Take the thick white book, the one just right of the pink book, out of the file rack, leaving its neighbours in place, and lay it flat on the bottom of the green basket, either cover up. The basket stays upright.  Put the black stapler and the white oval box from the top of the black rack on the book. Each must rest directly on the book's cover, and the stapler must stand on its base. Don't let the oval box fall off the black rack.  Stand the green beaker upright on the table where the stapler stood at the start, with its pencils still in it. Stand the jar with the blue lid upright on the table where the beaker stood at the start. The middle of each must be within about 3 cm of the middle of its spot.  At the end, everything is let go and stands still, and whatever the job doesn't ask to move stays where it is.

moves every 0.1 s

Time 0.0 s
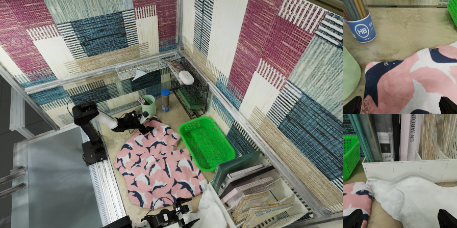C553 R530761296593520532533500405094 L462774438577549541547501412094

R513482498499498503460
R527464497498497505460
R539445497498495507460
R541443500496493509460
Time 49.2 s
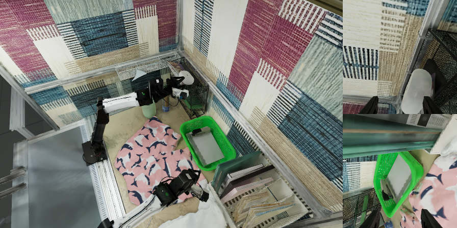C553 R533733328563559551465579451052 L519681447581503559508598485055

L530512514500509502500
L525517513499508505500
L520521509498506507500
L517522506497506508500
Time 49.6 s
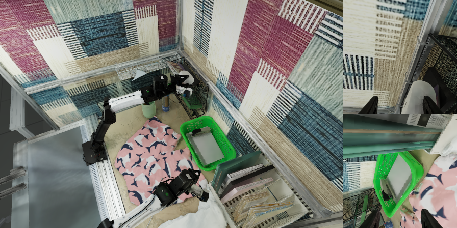C553 R533733328563559551465579451052 L525683451583504555506598484055

L513520504497504507500
L511521503496503507500
L509523503496502507500
L509524503496502508500
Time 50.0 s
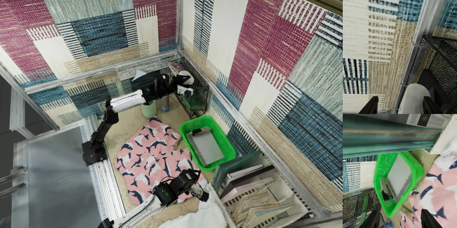C553 R533733328563559551465579451052 L526685452584509553501598481055

L508525504496502508500
L508525504496502508500
L507524504496501508500
L507521503497501506500
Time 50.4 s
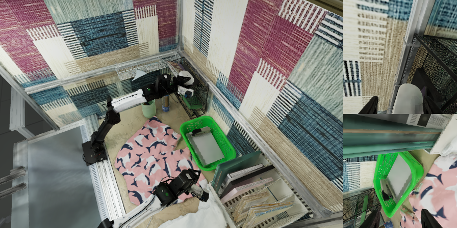C553 R533733328563559551465579451052 L526688452584514553497598478055

L507518503498501505500
L506517502498501504500
L506515503499501503500
L506514503499501503500
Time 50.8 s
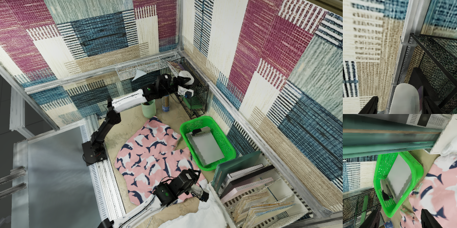C553 R533733328563559551465579451052 L526689452584516552495597477056

L507513503
L506512502
L504509502
L502509501
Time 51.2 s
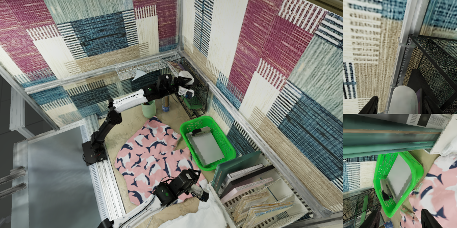C553 R533733328563559551465579451052 L528690452584517552495597477055

L502509501
L502509501
L502508501
L502508501
L501508501
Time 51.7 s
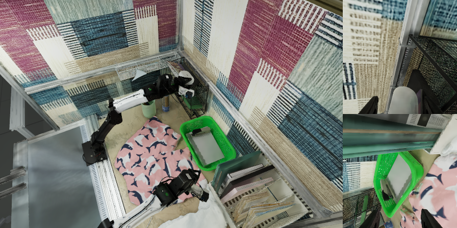C553 R533733328563559551465579451052 L528690453584516552495597477055

L501508500
L501508500
L501508500
L501507500
L501507500
L501507500
L500507500
L500507500
L498507504499498502500
L496507508499495502500
L494507512499493502500
L493507515499491502500
L493507514499491502500
L492507516499490502500
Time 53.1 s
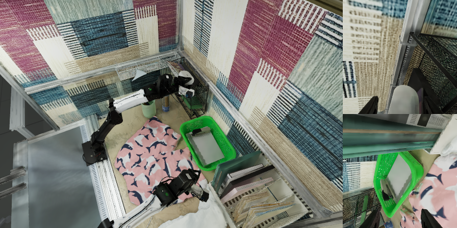C553 R533733328563559551465579451052 L528690454583516554496597477055

L491507517499489502500
L491507516499490502500
L491507517499490502500
L490507517499490502500
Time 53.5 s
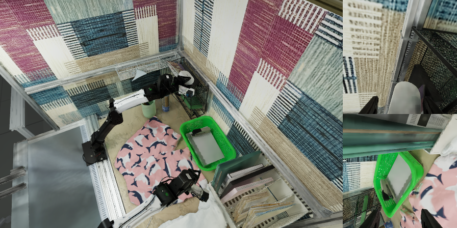C553 R533733328563559551465579451052 L527690455581516557496597477055

L491507516499490502500
L492507515499492502500
L493508513499493502495
L494508512499494502495
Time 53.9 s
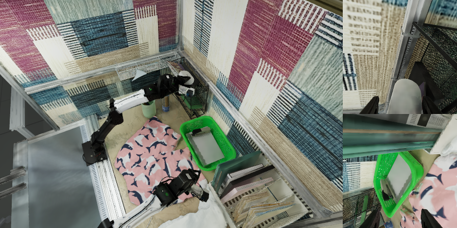C553 R533733328563559551465579451052 L526690456579516559497597477054

L494509512499494502489
L494508511499494501492
L495506509499495501487
L495504507499496500491
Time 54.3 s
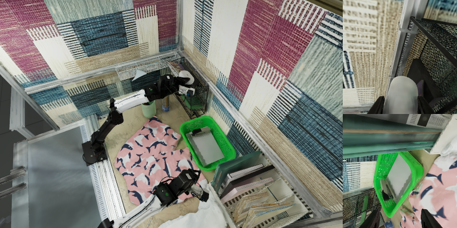C553 R533733328563559551465579451052 L526691457577517561497597477041

L495503506499497501493
L495503506499497501493
L495504506499497501494
L495503505499497501504
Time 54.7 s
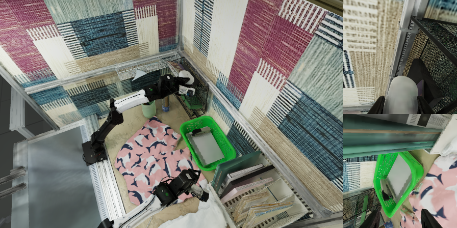C553 R533733328563559551465580451052 L526691458577517561497597477041

L495503505
L496502504
L496502504
L496502504
L496502503
L497502503
L497502503
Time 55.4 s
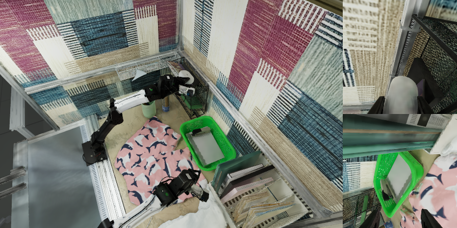C553 R533733328563559551465580451052 L526691458577516562498597477041

L497502503
L497502503
L497502503
L497502503
L497502503
L497502503
L497502502
L497502503
L497502502
L498502502
L498502502
L498502502
L498502502
L498502502
L498502502
L498502502
L498502501
L498502501
L498502501
L500494500503500498490
L501485500507501495490
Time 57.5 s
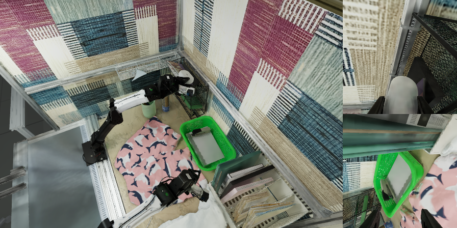C553 R533733328563559551465580451052 L525691458577516562498597477040

L503477499511502492490
L505470498514503489490
L505471497512503490490
L505472497510503492490
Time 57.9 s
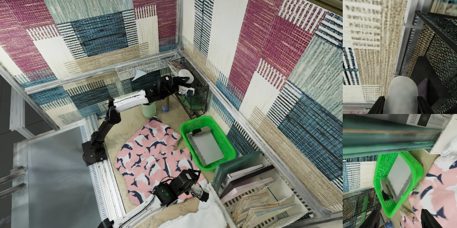C553 R533733328563559551465580451052 L525691459577511563500598482040

L504473495508504493490
L504473494507504492490
L504473494507504492490
L504474494507504492490
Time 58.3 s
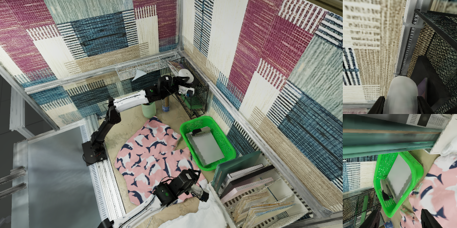C553 R533733328563559551465580451052 L525691460576511564499599484040

L504474493506504492490
L504474493505504491490
L504474492504503491490
L503475492504503490490
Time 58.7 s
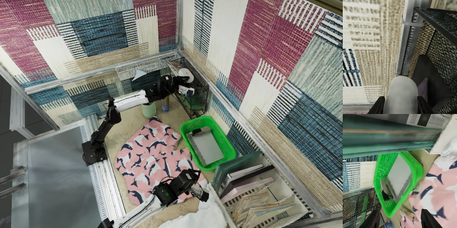C553 R533733328563559551465580451052 L526691460577510564498599487040

L503475493503503490490
L501476493502502491490
L500479493502502492490
L499482494501501494490
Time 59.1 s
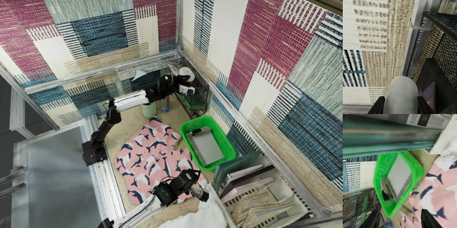C553 R533733328563559551465580451052 L526688460578505563503599488040

L499486496501501496490
L498490497
L498492498
L498495499
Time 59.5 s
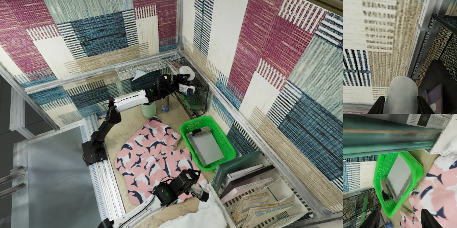C553 R533733328563559551465580451052 L526686460578503562505599489040

L498496499
L499498499
L498497499
L499499499
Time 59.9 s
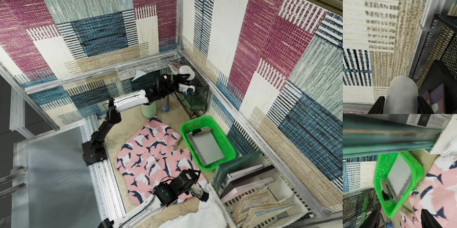C553 R533733328563559551465580451052 L526685460578502562506599489040

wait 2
L502499484499505500490
L504498469498509501490
L507498456498513501490
L503495462499512500490
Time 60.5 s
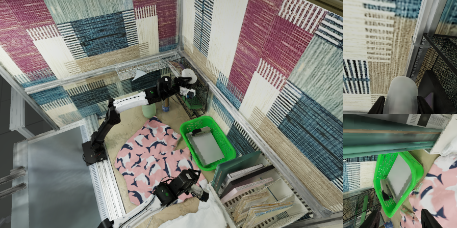C553 R533733328563559551465580451053 L529686451583504556504599487040

L501493462499512500490
L500492462499512500490
L502492458498514500490
L500494468498511500490
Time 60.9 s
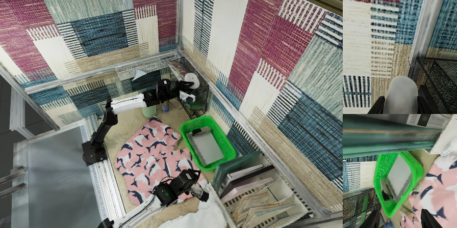C553 R533733328563559551465580451053 L530685441589504546502599486040

L502498463498512501490
L503502461498512502490
L505505457498514503490
L503504465498511503490
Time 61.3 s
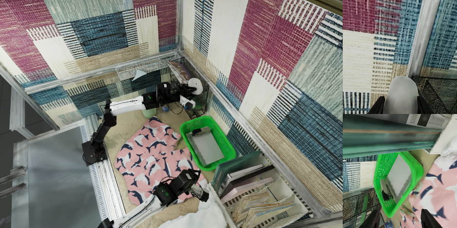C553 R533733328563559551465580451053 L533684427594505533501599484040

L504509466497511503490
L506514467497510503490
L509519464496511504490
L507516471497509503490
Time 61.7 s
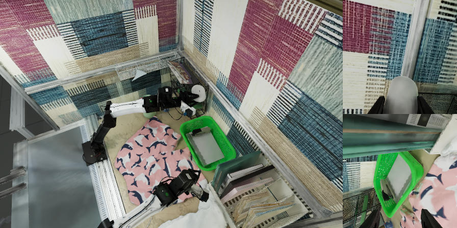C553 R533733328563559551465580451053 L535687418597507524497598482040

L509522473497508504490
L513533477496507505490
L518543476495507506490
L517539481496505505490
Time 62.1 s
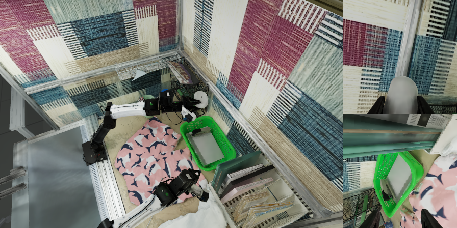C553 R533733328563559551465580451053 L538690409598510514494597478040

L520545480496505506490
L522550480496505506490
L524555478496506507490
L520549482496505506490
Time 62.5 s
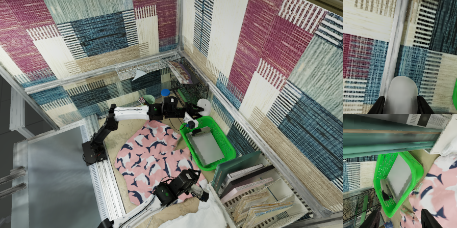C553 R533733328563559551465580451053 L542699402599513509489596476040

L520551483497505507490
L519550483497505506490
L521553482496505506490
L518546485497504506490
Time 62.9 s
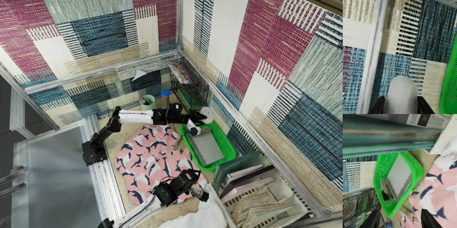C553 R533733328563559551465580451053 L547710397598518504483595473040

L517549486498504506490
L517548488498503506490
L518548489498503506490
L515540491499503505490
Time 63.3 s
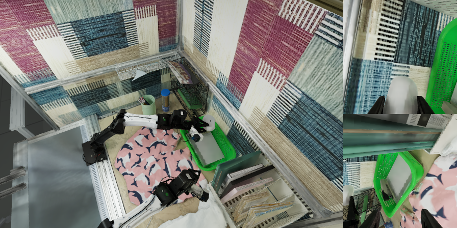C553 R533733328563559551465580451053 L551721394597524501477593472040

L514543492499503506490
L513544493499503506490
L515548493500503506490
L512543494500503506490
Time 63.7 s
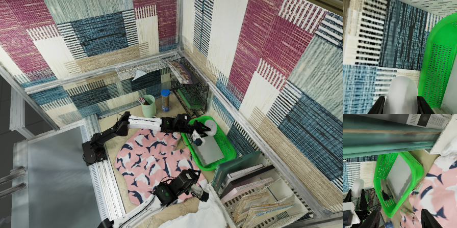C553 R533733328563559551465580451053 L555733392596529498472592472040

L512549494500503507490
L512550494500503508490
L513552493500503508490
L511556494501503510490
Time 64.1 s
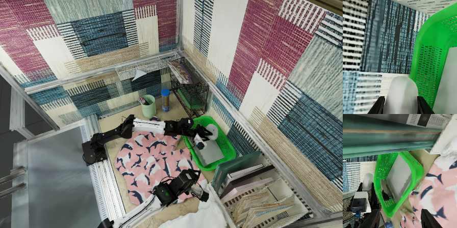C553 R533733328563559551465580451053 L559743391595532496468591472040

L508557496501502510490
L505552497501502510490
L503540498501502508490
L502534499501502506490
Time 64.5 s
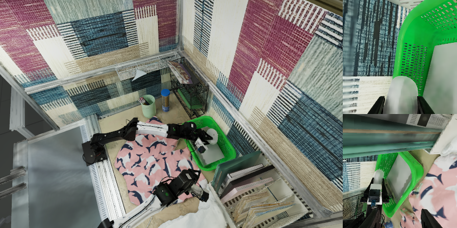C553 R533733328563559551465580451053 L560753390592538495462588472040

L501530500501501505490
L501530501501501505490
L501531501501501505490
L502532502501501505490
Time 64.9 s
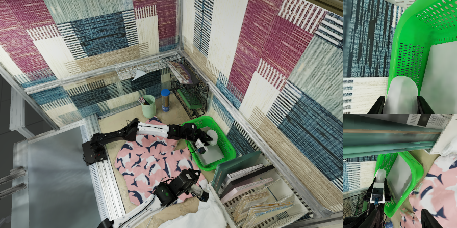C553 R533733328563559551465580451053 L561757390592539494461588472040

L501531502502501505490
L501529503502501505490
L500529502502501505490
L500526502501501505490
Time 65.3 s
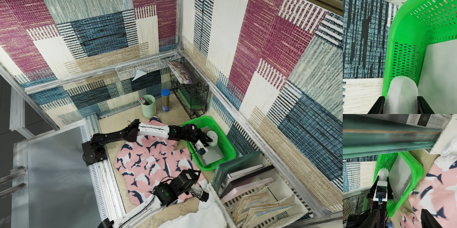C553 R533733328563559551465580451053 L561759390591540494460587473040

L500524502501501505490
L500522502501501504490
L499521502501501504490
L498522502501501505490
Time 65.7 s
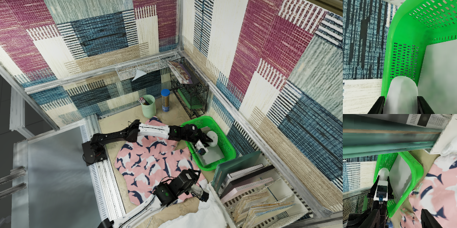C553 R533733328563559551465580451053 L562760389591540494460587473040

L498522502501501505490
L498521501502500504490
L499517501501500503490
L499510501
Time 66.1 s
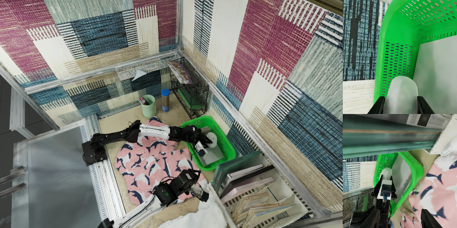C553 R533733328563559551465580451053 L561764389590543493457586474040

L499506501
L499504501
L500503501
L501498501
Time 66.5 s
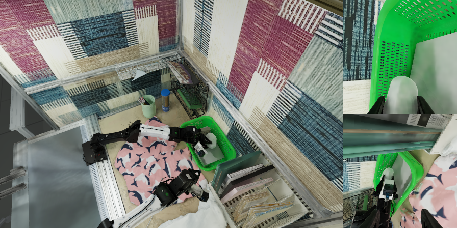C553 R533733328563559551465580451053 L561766389590544493456586474040

L500498501
L500498501
L500498501
L500498500
L500498501
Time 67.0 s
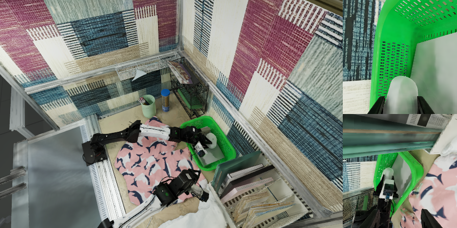C553 R533733328563559551465580451053 L561766389590543493456586474040

L500498501
L500498500
L500498500
L500498501500500501514
L500498500500500501506
L500498501
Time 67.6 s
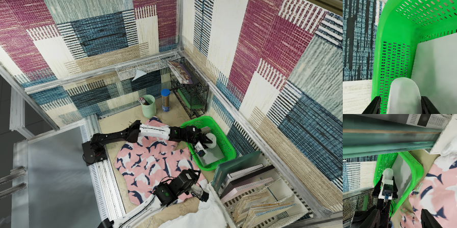C553 R533733328563559551465580451053 L561764389590544493456586474048

hold
L500504500
L500504500
L500503501
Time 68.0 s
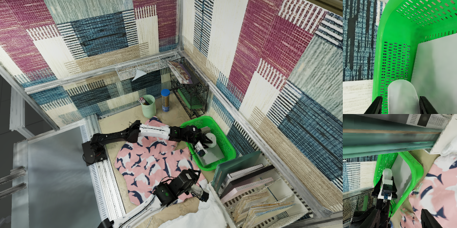C553 R533733328563559551465580451053 L561765389590544493456586474046

L500502500500500500507
L500501501500500500507
hold
hold
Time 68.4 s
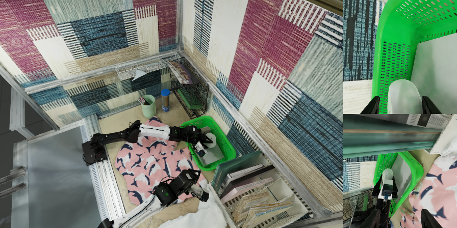C553 R533733328563559551465580451053 L561765389589544493456586474052

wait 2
L500501494
L499501487
L499499481
L498497479500499499500
L496482481498497497500
L494467486497496495500
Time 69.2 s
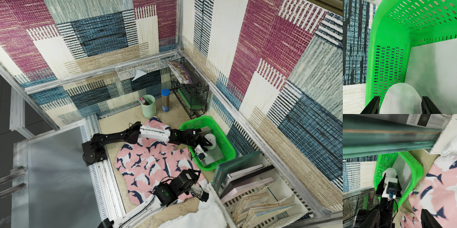C553 R533733328563559551465580451053 L560768386589546495455585473052

L492436494496493491500
L490410496495492488500
L493414494495494487500
L488409496494492487500
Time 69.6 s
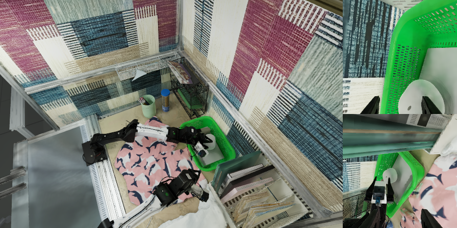C553 R533733328563559551465580451053 L559754385592540499462587468052

L481414499492490488500
L471430506490486492476
L464439511487484493476
L467447511488485493487
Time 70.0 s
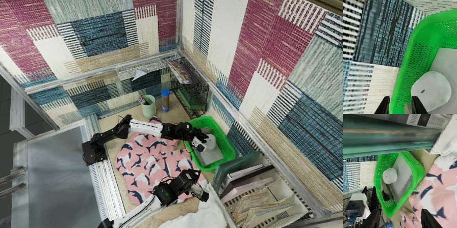C553 R533733328563559551465580451053 L551741387592538507468584456029

L466455513488484493500
L463463515487483494500
L466471512489485495500
L464469513488484495500
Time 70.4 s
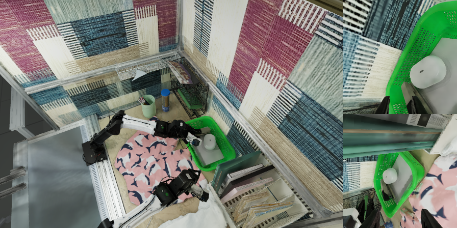C553 R533733328563559551465580451053 L543738392590540516474580445029

L462467515487483494500
L465469512488485495500
L462468514488485495500
L459472516487483497500
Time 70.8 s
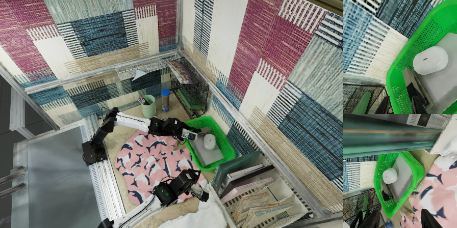C553 R533733328563559551465580451053 L533734397587541526486572432029

L461479514489486499500
L459481516488484499500
L456484518487483500500
L460487515489485500500
